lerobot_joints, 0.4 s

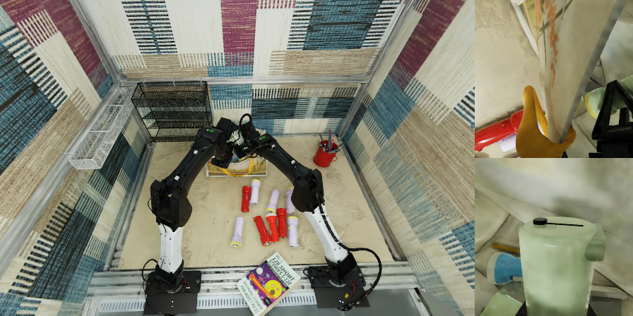R joints 33 143 142 -47 0 -1, 535 44 137, 54 37 -76, 56 -83 -1, 35. L joints -26 117 120 -72 0 -91, 421 97 196, 32 -15 -93, 84 -40 35, 4. Camera -117 58 880, 63 -1 -78, -3 -100 -2
{"right_j1.pos": 33.3, "right_j2.pos": 143.3, "right_j3.pos": 141.7, "right_j4.pos": -47.1, "right_j5.pos": -0.4, "right_j6.pos": -0.7, "right_grip.pos": 38, "left_j1.pos": -26.4, "left_j2.pos": 116.5, "left_j3.pos": 119.9, "left_j4.pos": -72.0, "left_j5.pos": -0.1, "left_j6.pos": -90.8, "left_grip.pos": 4}

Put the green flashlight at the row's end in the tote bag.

{"right_j1.pos": 34.0, "right_j2.pos": 143.0, "right_j3.pos": 141.6, "right_j4.pos": -44.9, "right_j5.pos": 0.4, "right_j6.pos": -0.4, "right_grip.pos": 0, "left_j1.pos": -26.4, "left_j2.pos": 116.5, "left_j3.pos": 119.9, "left_j4.pos": -72.0, "left_j5.pos": -0.1, "left_j6.pos": -90.8, "left_grip.pos": 0}
